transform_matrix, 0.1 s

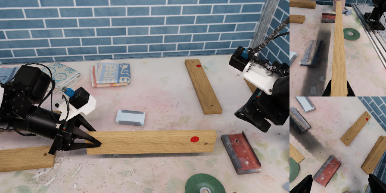R 257 -246 219, 65 21 -73, 66 -63 41, 87. L 233 92 112, -4 -89 -45, -100 -1 10, 18. Camera -124 1 561, 75 -4 -66, -3 -100 3
right matrix: 0.376 0.662 0.648 0.257 0.749 -0.629 0.208 -0.246 0.545 0.408 -0.733 0.219; gripper: 0.087
left matrix: 0.092 -0.995 -0.037 0.233 -0.455 -0.009 -0.890 0.092 0.886 0.099 -0.454 0.112; gripper: 0.018

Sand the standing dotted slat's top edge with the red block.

right matrix: 0.610 0.543 0.577 0.258 0.599 -0.793 0.112 -0.262 0.518 0.277 -0.809 0.186; gripper: 0.088
left matrix: 0.014 -1.000 0.027 0.241 -0.479 -0.030 -0.878 0.099 0.878 -0.001 -0.479 0.083; gripper: 0.000
